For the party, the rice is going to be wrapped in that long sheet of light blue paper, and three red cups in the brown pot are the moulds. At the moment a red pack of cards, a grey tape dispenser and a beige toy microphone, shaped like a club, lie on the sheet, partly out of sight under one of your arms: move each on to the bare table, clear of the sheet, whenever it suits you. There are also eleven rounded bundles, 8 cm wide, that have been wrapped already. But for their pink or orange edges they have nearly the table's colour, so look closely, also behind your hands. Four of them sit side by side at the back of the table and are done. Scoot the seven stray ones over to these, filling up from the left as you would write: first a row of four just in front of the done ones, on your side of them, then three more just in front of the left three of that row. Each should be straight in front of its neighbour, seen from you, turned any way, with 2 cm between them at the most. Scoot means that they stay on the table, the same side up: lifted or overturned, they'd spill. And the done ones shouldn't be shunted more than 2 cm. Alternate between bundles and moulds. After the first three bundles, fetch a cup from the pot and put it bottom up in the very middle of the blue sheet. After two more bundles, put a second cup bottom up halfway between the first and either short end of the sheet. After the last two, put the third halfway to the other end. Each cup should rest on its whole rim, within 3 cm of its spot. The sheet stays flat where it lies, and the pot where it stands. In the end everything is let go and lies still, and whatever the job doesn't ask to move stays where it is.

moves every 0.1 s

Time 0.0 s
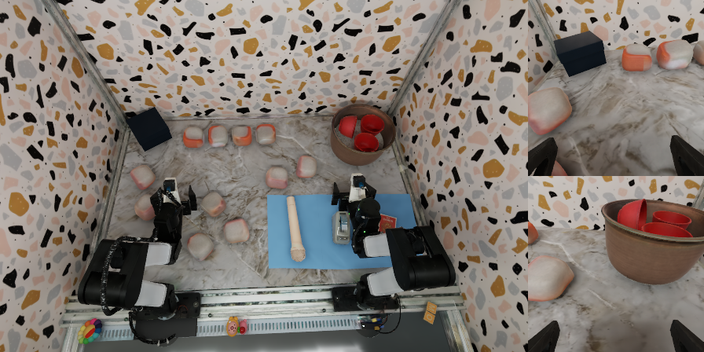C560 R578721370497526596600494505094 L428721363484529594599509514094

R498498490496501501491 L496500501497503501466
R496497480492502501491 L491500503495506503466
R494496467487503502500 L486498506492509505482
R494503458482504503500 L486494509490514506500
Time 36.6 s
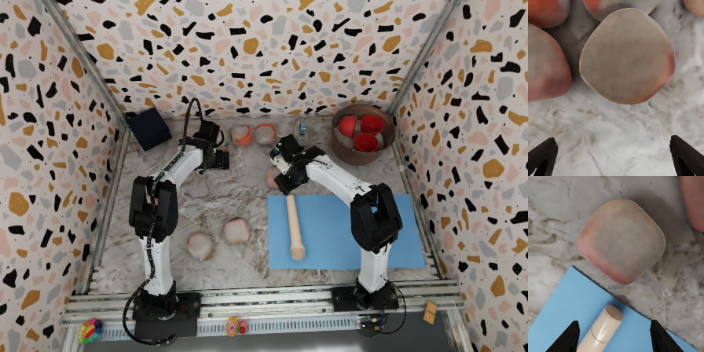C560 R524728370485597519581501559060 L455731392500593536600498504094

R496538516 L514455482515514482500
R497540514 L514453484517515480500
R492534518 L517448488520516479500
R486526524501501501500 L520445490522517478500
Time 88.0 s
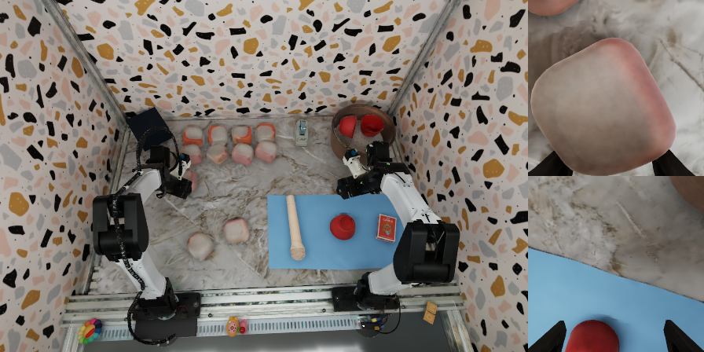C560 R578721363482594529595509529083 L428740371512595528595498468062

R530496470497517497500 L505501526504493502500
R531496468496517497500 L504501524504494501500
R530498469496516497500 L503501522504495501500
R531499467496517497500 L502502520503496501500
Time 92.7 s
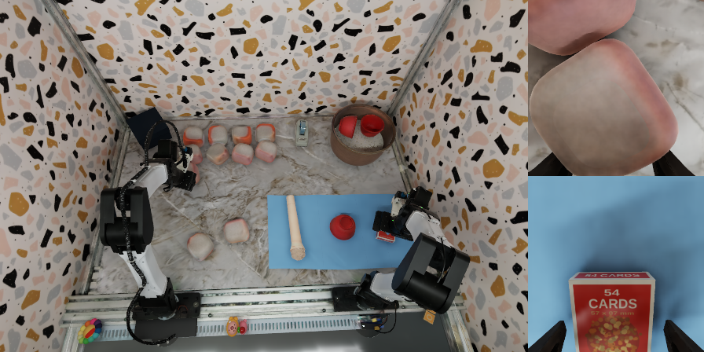C560 R612742335506597522595501470083 L430740379508595532597500476062

R500506502
R500504502
R499504502
R499504501
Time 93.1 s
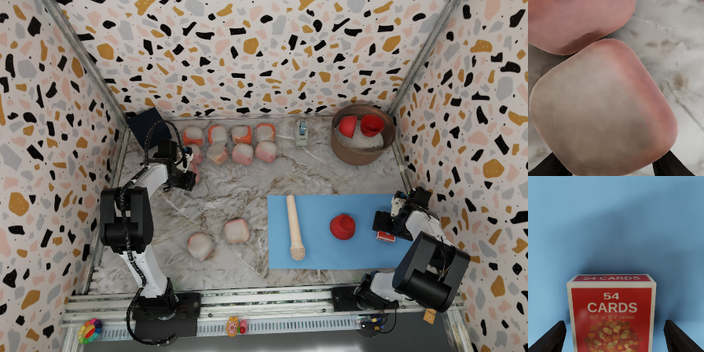C560 R612742336506597522595501470083 L430740379508595532597500476062

R499503501
hold
hold
hold
hold
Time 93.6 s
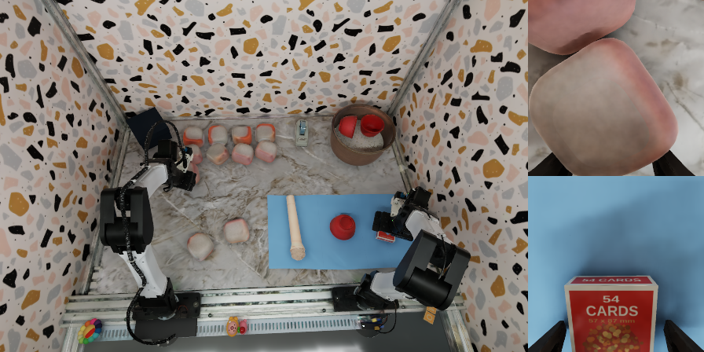C560 R612743336505597522595501470083 L430740379508595531597500476062

R500500500500500501494 L501500500500501500533
R500500500500500501494 L501500500500501500533
R500500500500500500488 L501500500500500500517
R500499500500500500488
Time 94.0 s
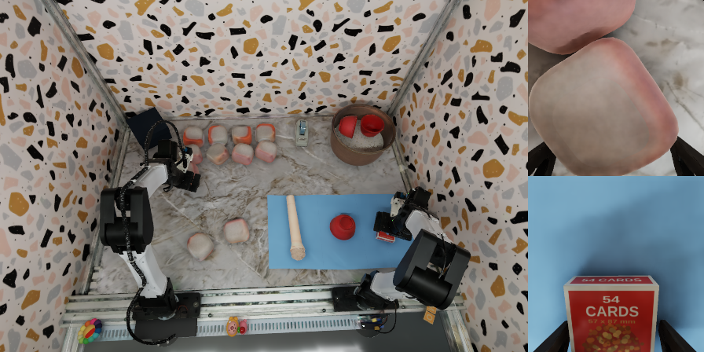C560 R612743336505598521595502470071 L430740379508595531597500476094

R500499500500500500488
R501499500500500500488
R500499500500500500488
R500499500500500500488
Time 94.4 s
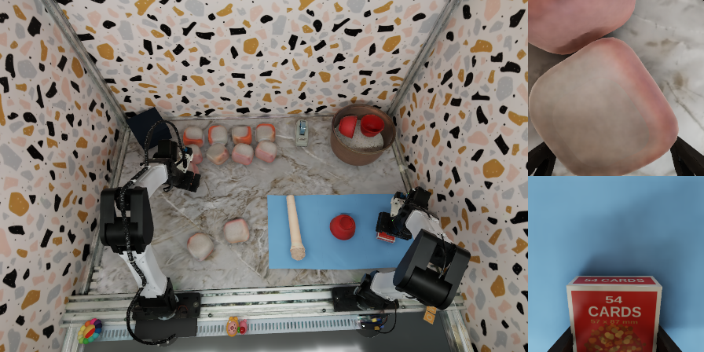C560 R612743336505598522595502470058 L430740379508595531597500476094

R500499500500500500488
R500499500500500500494
R500499500500500500494
R500487501500500500494 L499492498
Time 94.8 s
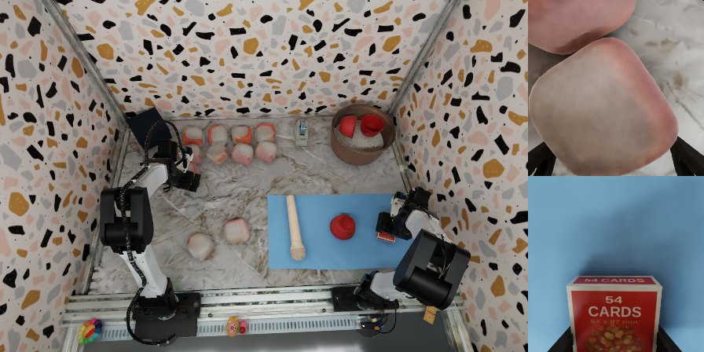C560 R612743335505598521595502470058 L430740378508595531597500476094

R500475501500500500504 L498484495
R495458506501499499500 L496474488
R491444513 L495465484
R477445522501497499500 L499458479504503498500
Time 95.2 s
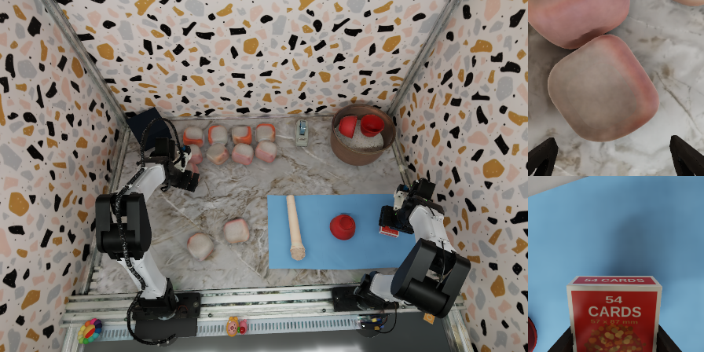C560 R611731339506597523596501472058 L430732376508594533597500475094

R466453527499497501500 L503459474504505496500
R462467524498498502500 L510471477505507493500
R466477521497500502500 L517483483505508491500
R471483519497501501500 L522491490505510490500
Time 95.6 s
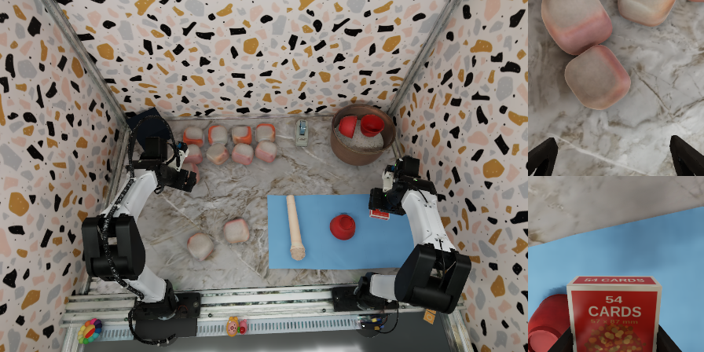C560 R598720348503597523598502480058 L433721371515591540595497470094

R471486523 L525492495507510489500
R471488527499501500500 L527488500510511488500
R471491529500500500500 L528484503512511488500
R471495530 L530482505513512488500
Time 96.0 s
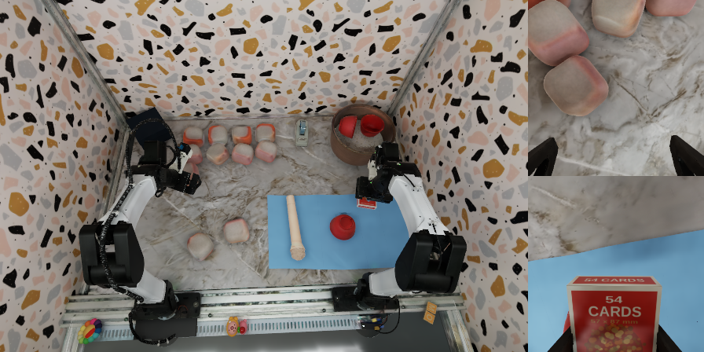C560 R588717356502598521599502483058 L439718370527586544592490463094

R470498531501500500500 L531482505514512488500
R469499532501500499500 L531482504514512488500
R469499534502499499500 L531481504514512487500
R469500534502499499500 L531480506514512487500
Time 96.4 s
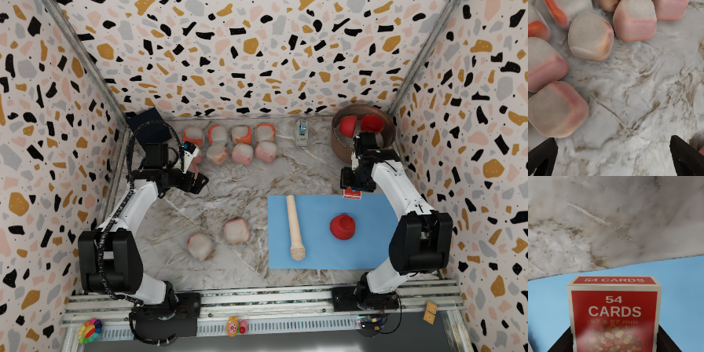C560 R577718365501598520599501487058 L446713371539577550587486453094

R470500534502499500500 L531479506515512487500
R470503533502499500500 L531479505515512487500
R470505533502499500500 L531478504515512487500
R470507532502499499500 L531477504515512487500
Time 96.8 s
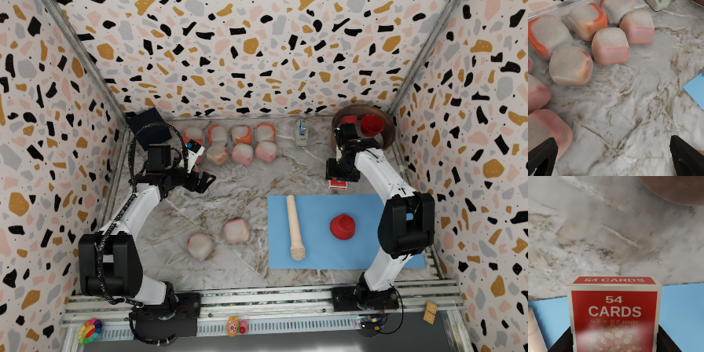C560 R566720375500598520600501491058 L454709372552567553580483443094

R470510532502499499500 L531476504515512487500
R470513531503498499500 L531476504515512487500
R471515531503498500500 L531475503516512486500
R472519531503498500500 L533473503517512485500
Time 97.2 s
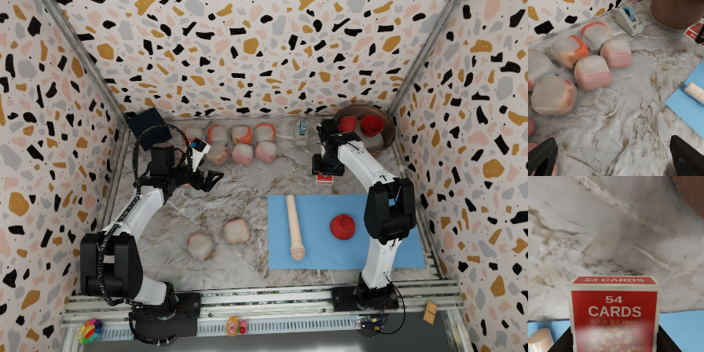C560 R556726383500598518600501494058 L462704373563555554573482434094

R473522532504499500500 L535471502518513484500
R480518525504499500500 L529473503516511486500
R485519519504500500500 L531471503517512485500
R489520517504500500500 L534470503518514484500
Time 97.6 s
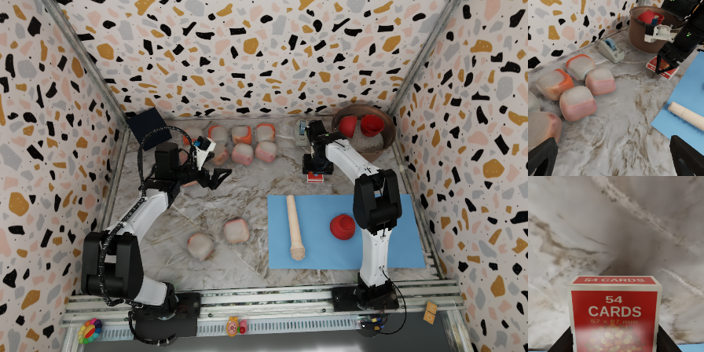C560 R551734387500598518600501496058 L470697375574539555564484425094

R492520516505501500500 L539471501519516483500
R493522513504500500500 L541473501519516483500
R494518510504500500500 L540474501519516482500
R495516507 L538472501519516482500
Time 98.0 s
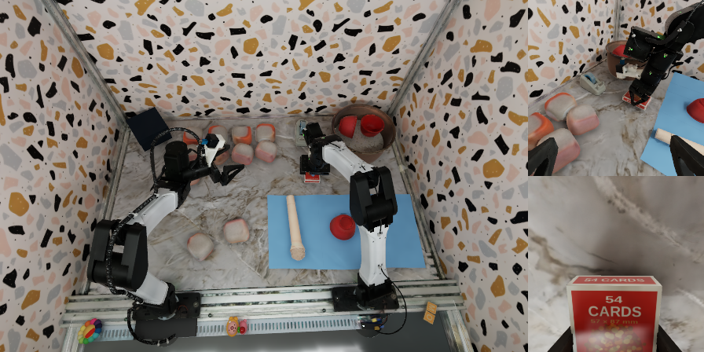C560 R549740390499598520600501497058 L483690376586518548550488414094

R497512505 L526478499515512486500
R497510504 L523476498515511487500
R498508502 L522474498516510488500
R498508501 L523476499516510488500
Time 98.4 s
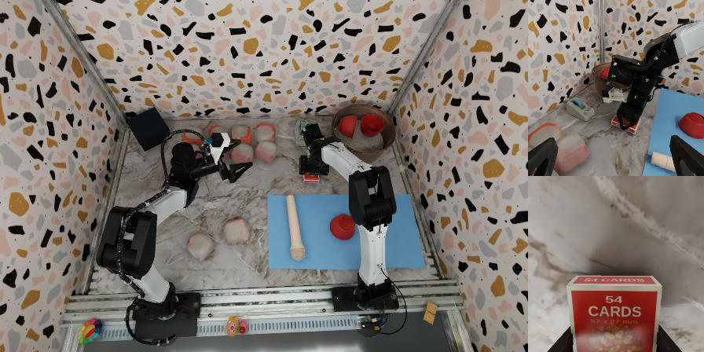C560 R549741391499598521600502497058 L490685377592503540540492409094

R498508501 L517481500513508491500
R498507501 L513481499512506492500
R498507501 L512481499511505493500
R498506501 L513484499510505493500
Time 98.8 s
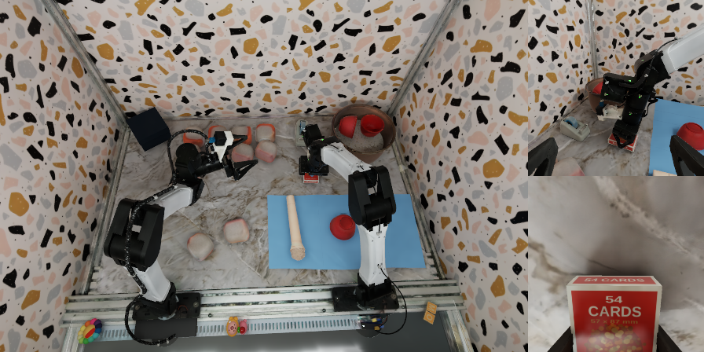C560 R548742391499598522600501497058 L494681377594494534534497406094

R499506500 L512489500509505494500
R499504500 L510492500508505494500
L509492500507504495500
L509491500507504495500
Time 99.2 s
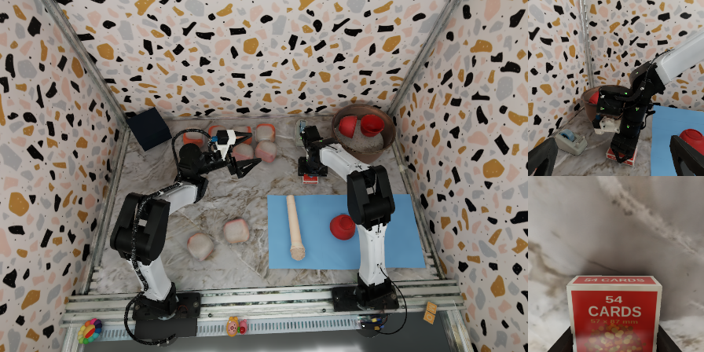C560 R548743391500598522600501496058 L497679377595488530530500405094

L509492499507503495500
L506495500506502496500
L504499500504502498500
L502500500504501498500
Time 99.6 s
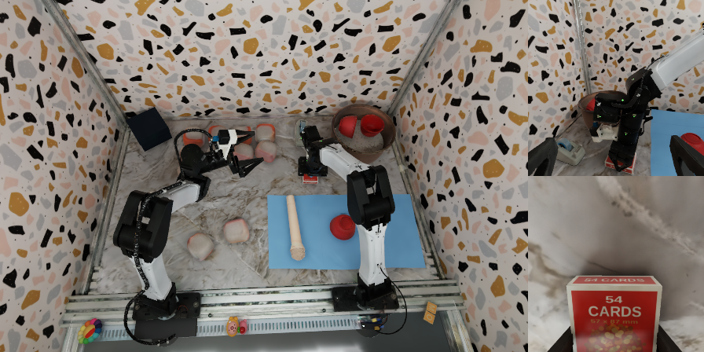C560 R548743391500598522600501496058 L499677377595485527528502404094

L502500501503501499500
L502501501503500499500
L502502501
L501502501
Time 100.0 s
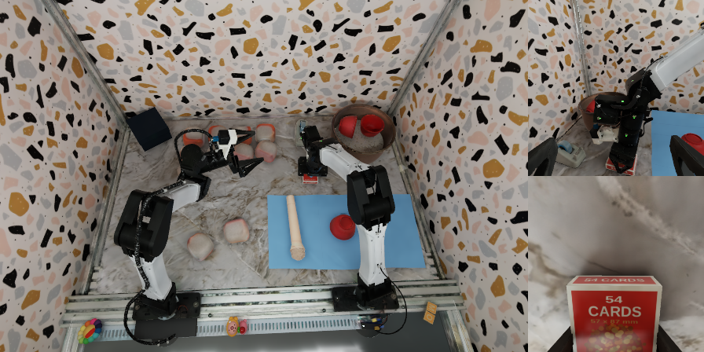C560 R548743391500598522600501496058 L499677377595484527527504404094

hold
hold
hold
hold
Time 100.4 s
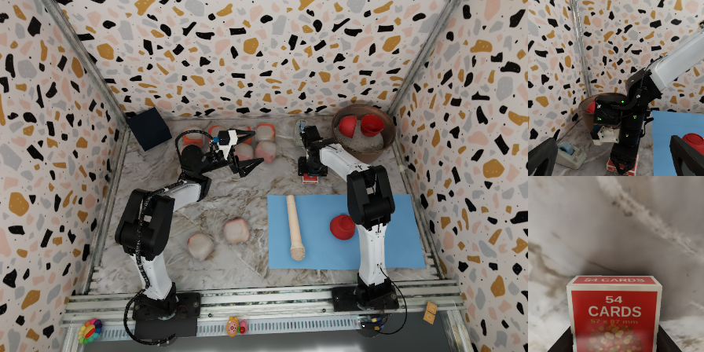C560 R548743391500598522600501496058 L499677377595484526527505404094

hold
hold
hold
R500500500500500500520
R500500500500500500520
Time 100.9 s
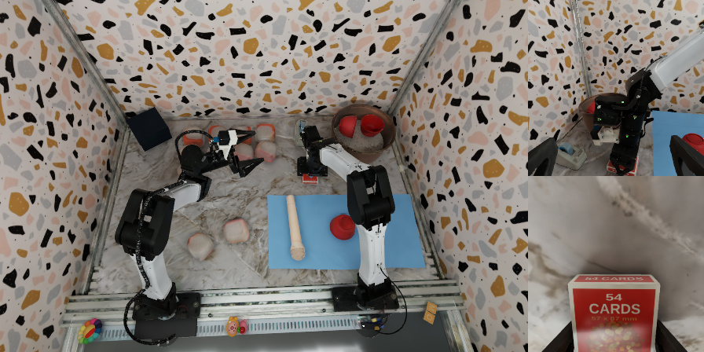C560 R548743391500598522600501496070 L499677377595484526527505404094

R500500500500500500513
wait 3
R500494499
R500488498
R500476498
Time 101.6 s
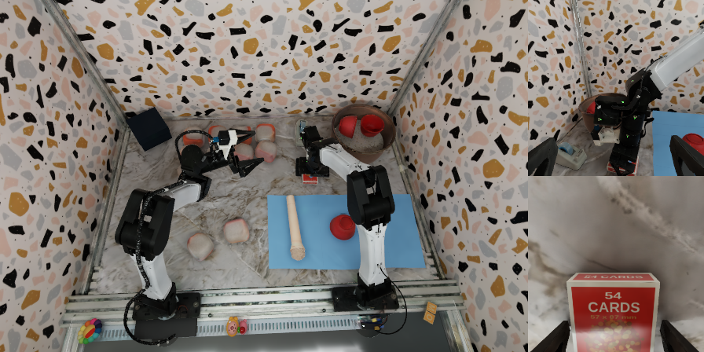C560 R548743390500598521600500496077 L499677377595484526528505404094

R500464498
R499451500
R500444499
R505429500504499501500
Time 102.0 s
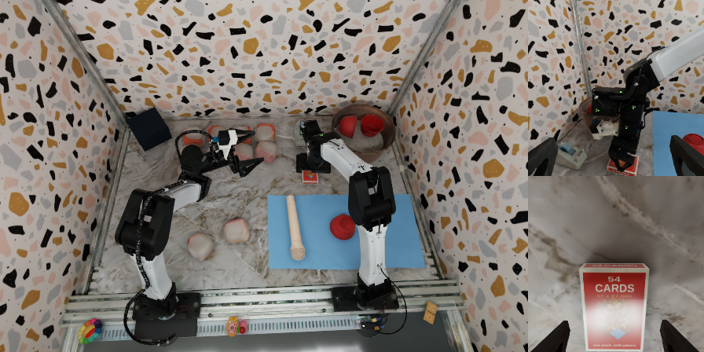C560 R548735391501598520600500497077 L499677377595484527528505404094

R510418501504498500500
R520414506506496500500
R528415508506494499500
R542425511506492497500
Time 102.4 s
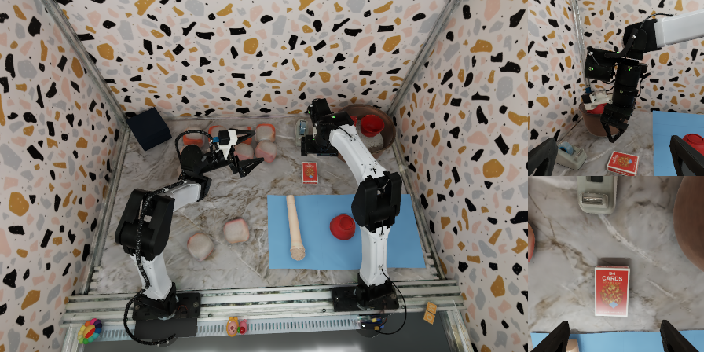C560 R551711396499596528600501500077 L499677377595484527528505404094

R547434514506490496500
R546460515504489496500
R542485515502488496500
R538503515500487496500
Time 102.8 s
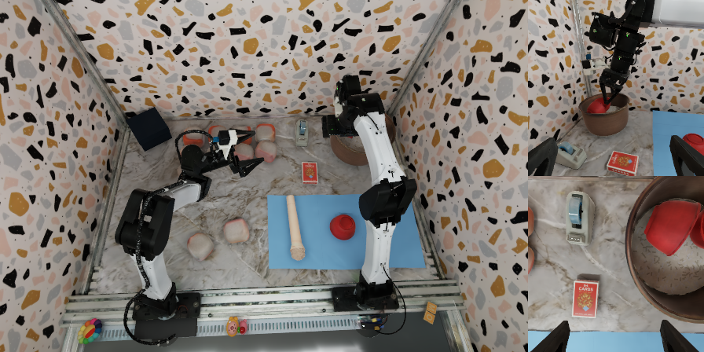C560 R566695404500593537600498506077 L499677377595484527528505404094

R526506512500489497500
R525499517504488498500
R528494522507488499500
R533492529510487499500
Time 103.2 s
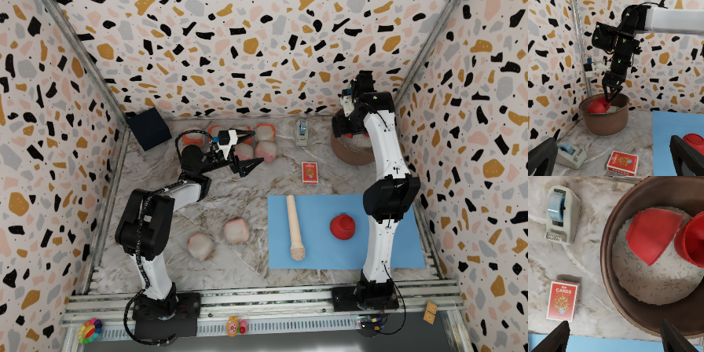C560 R575697408500593538599494515077 L499677377595484527528505404094

R528494526509490499500
R529501526508490499500
R527504527509489499500
R529505530510488499500
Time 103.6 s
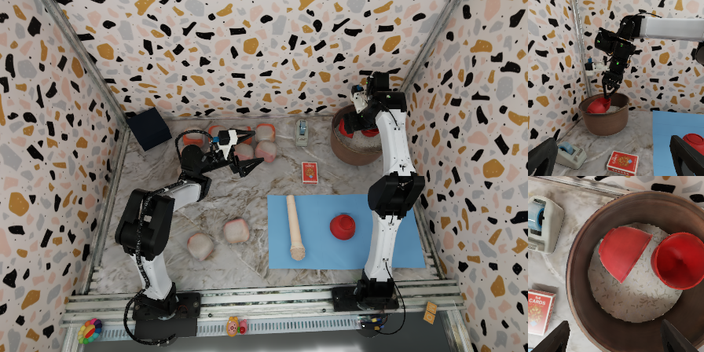C560 R585699415498590543597492521077 L499677377595484527528505404094

R525503526510489500500
R523503524509491500500
R518502522509491500500
R514502521509492500500
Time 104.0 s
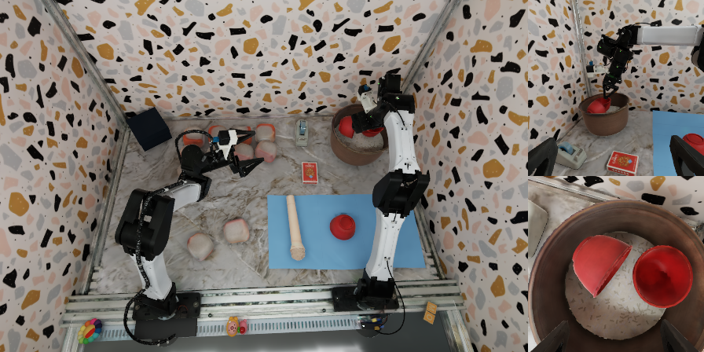C560 R593702420496588547596490527077 L499677377595484527528505404094

R512502519508492500500
R512502516507494500500
R511504514506495500500
R510504513505495501500
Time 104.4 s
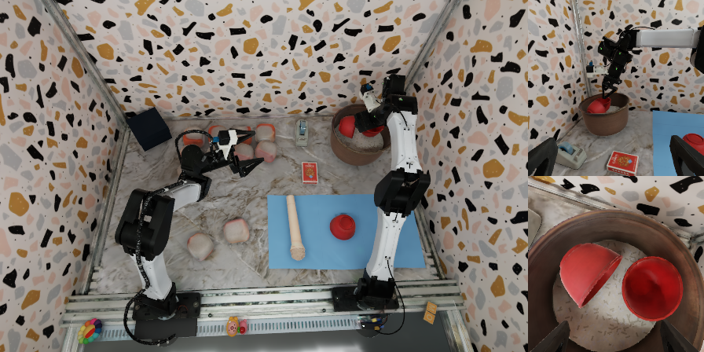C560 R596703423495586550594488530077 L499677377595484527528505404094

R509504512505495501500
R509505511504496501500
R509502511505496501500
R507499510505497501500
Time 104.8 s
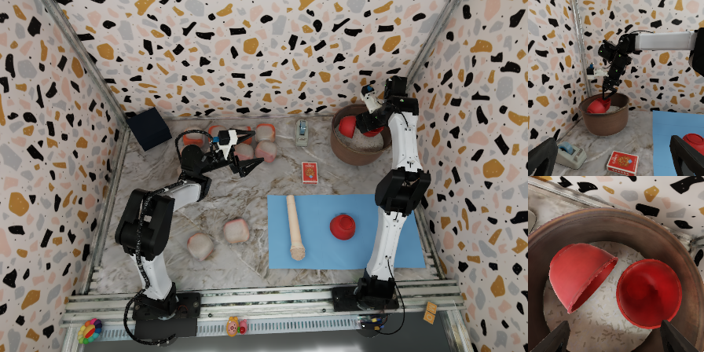C560 R598705425494586551594487532077 L499677377595484527528505404094

R505498509505497501500
R504498507504498501500
R503498506503498501500
R503499505503498501500
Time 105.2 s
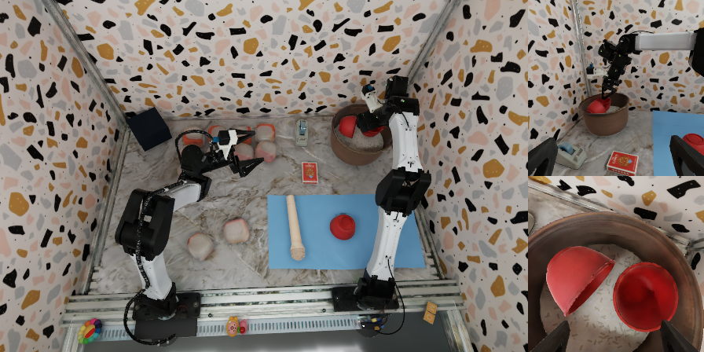C560 R598705426494585552593487533077 L499677377595484527528505404094

R503499505503498501500
R503499505503499501500
R502500503
hold
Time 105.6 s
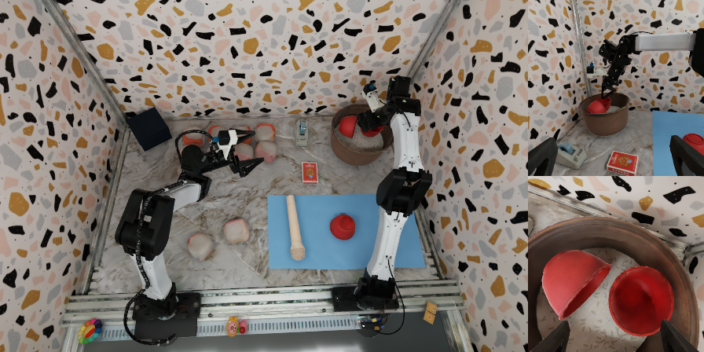C560 R599705427493584554593487533077 L499677377595484527528505404094

hold
hold
hold
hold
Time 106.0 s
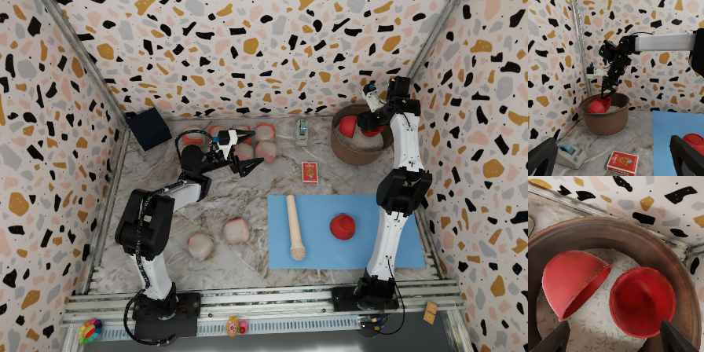C560 R599705427492584554593487534077 L499677377595484527528505404094

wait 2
R499501500500500500494
R499503501500500501494
R499506503501500501488
R499506504502499501488
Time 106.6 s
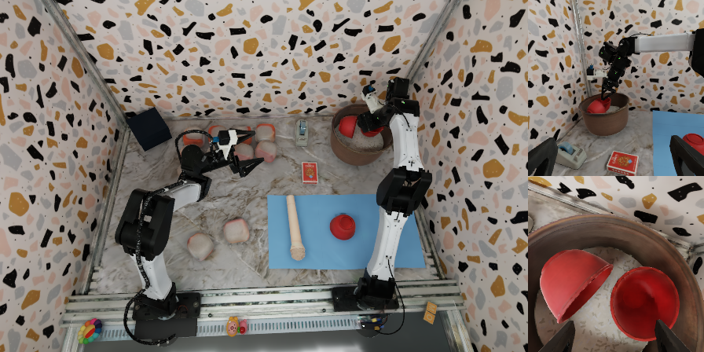C560 R599708427492584553593488534065 L499677377595484527528505404094

R499507505502499501488
R500503506503500501488
R500505510505499501488
R500511510505499502488
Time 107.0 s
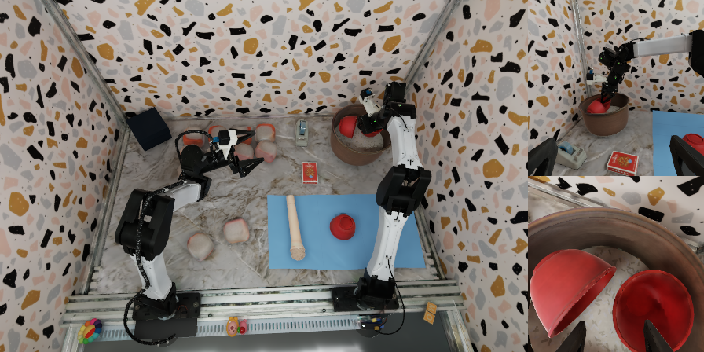C560 R598713428490584553593489535047 L499677377595484527528505404094

R500509509504500501488
R501504509504500501488
R501500510505500500488
R500505509503500500491
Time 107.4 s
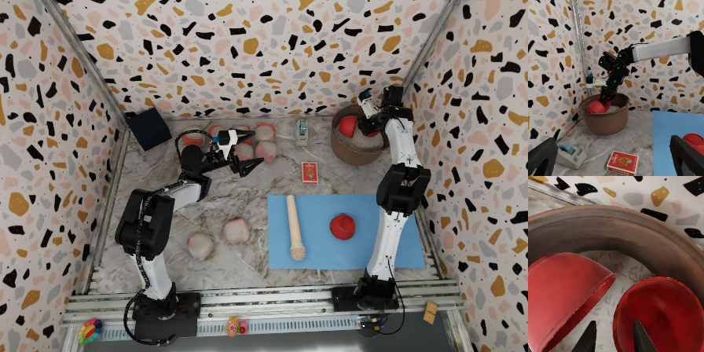C560 R598716430489583555593489535030 L499677377595484527528505404094

R500508506502501500495
R500508505
R500510505
R499508505
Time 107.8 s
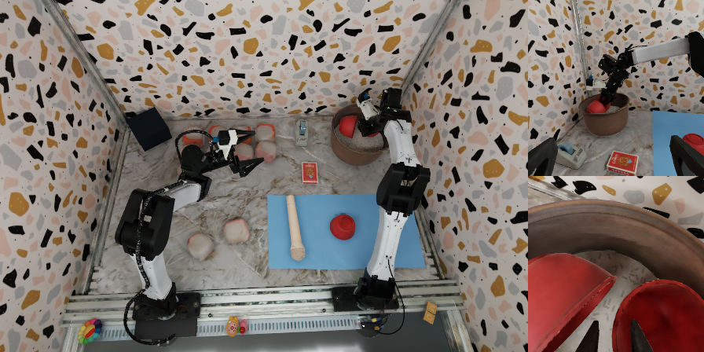C560 R598719431489582556593488535027 L499677377595484527528505404094

R499508506
R499510504
R500510503
R500509502
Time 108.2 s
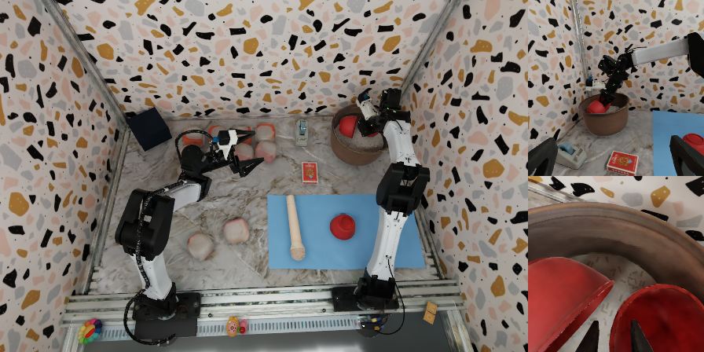C560 R598720432489582557593488535027 L499677377595484527528505404094

R500507501
R500505501
R500504501
R499503501
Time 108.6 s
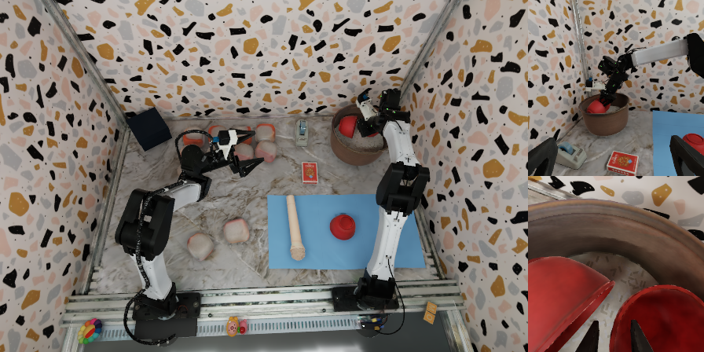C560 R598720432489582557593488535027 L499677377595484527528505404094

R500503501
R500503501
hold
hold
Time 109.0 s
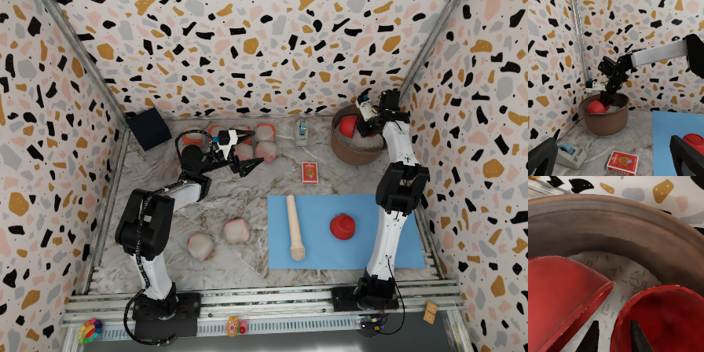C560 R598721432489582556593489534027 L499677377595484527528505404094

hold
hold
R501499500500500500494
R500499500500500500494
R500499500500499500488
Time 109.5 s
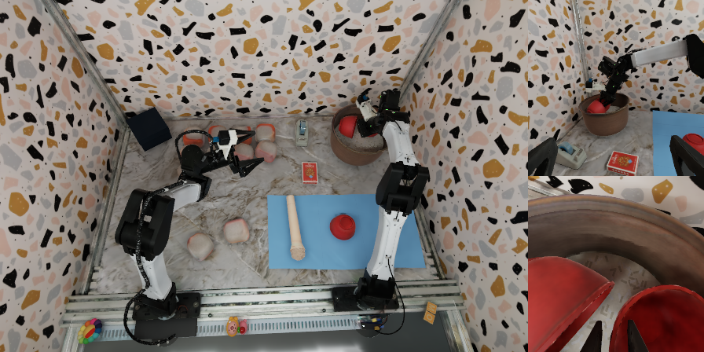C560 R598721432489582556593489534020 L499677377595484527528505404094

R500499500500499500488
R500499500500499500490
R500498500500500500493
R500498500500500500494
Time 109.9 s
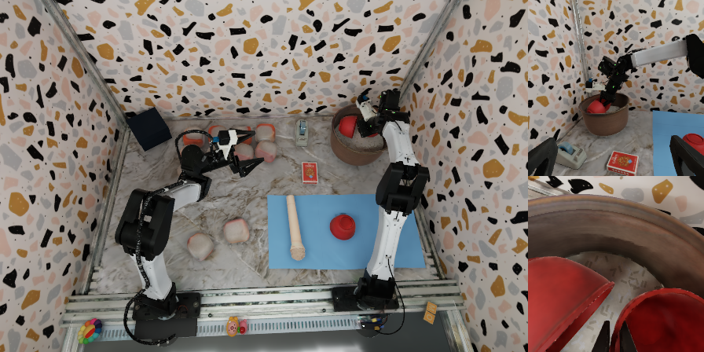C560 R598721432489582556593489534009 L499677377595484527528505404094

R500499500500500500495
R500499500500500500495
R500486498500500500504
R499473497501500500500
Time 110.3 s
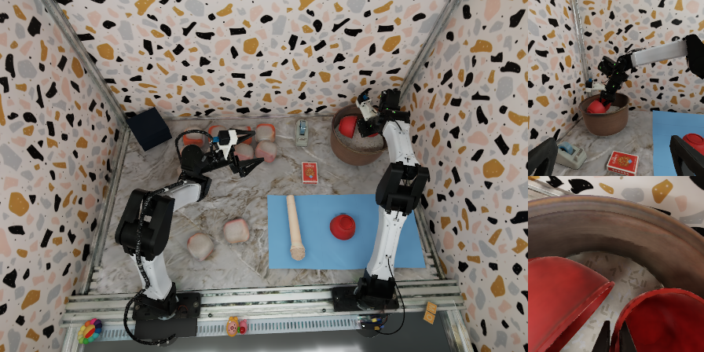C560 R598720432489582556593489534009 L499677377595484527528505404094

R499459495503500500500
R499453493504500499500
R498449489505500499500
R498453490505500499500
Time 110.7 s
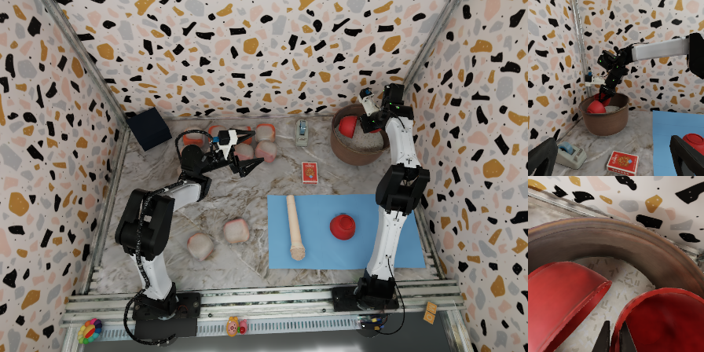C560 R598714431489582556593489534009 L499677377595484527528505404094

R496442491508500500500
R494430492512499501500
R493427493513499502500
R483428490512499508500
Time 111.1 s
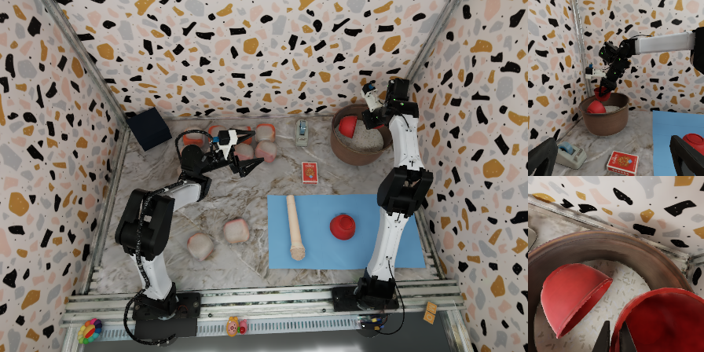C560 R597704430488579560593488534009 L499677377595484527528505404094

R474434488510498514500
R466445483505498520500
R460452481502497524500
R456456479500496526500
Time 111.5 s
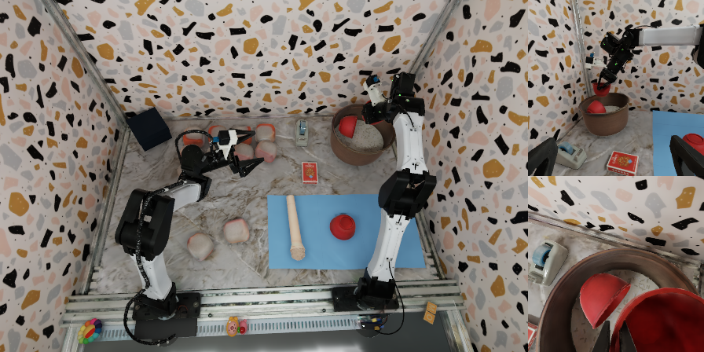C560 R591696428475576561594504534009 L499677377595484527528505404094

R453458477498495527500
R453457474497495527500
R453456473497495527500
R453457471497496527500
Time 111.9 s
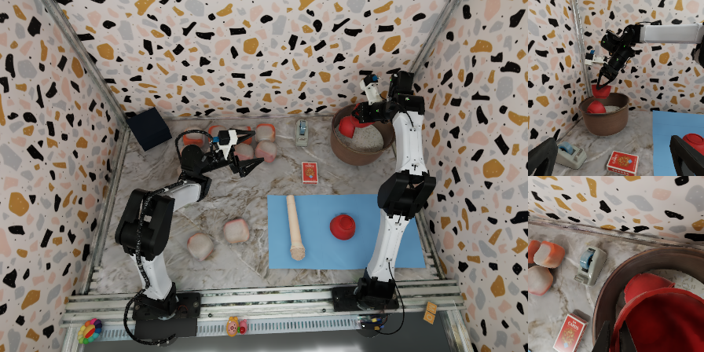C560 R580692423456572555590529534009 L499677377595484527528505404094

R453458470496496527500
R453461469495496528500
R453462471496495528500
R454467471495496528500
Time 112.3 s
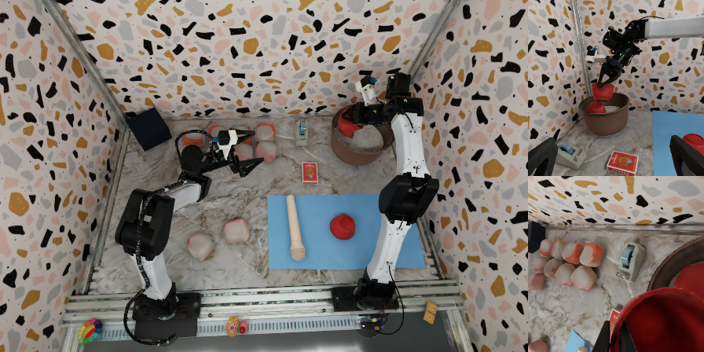C560 R569687415439564547579553530009 L499677377595484527528505404094

R454467473496496528500
R455466474497496528500
R455464474498496528500
R456463474499496528500
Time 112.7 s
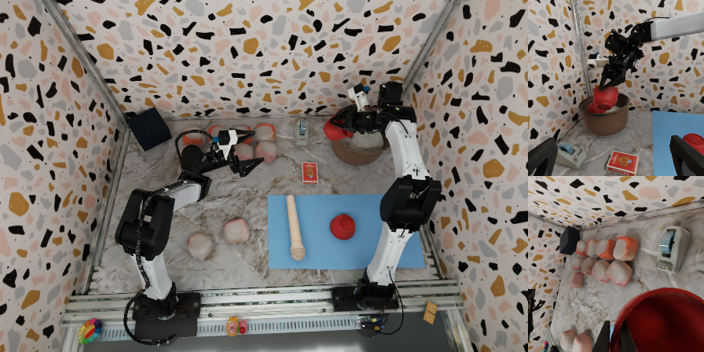C560 R557686408425552541564574523009 L499677377595484527528505404094

R456463475499496528500
R457462475500496528500
R457463475500496528500
R458463475499497528500
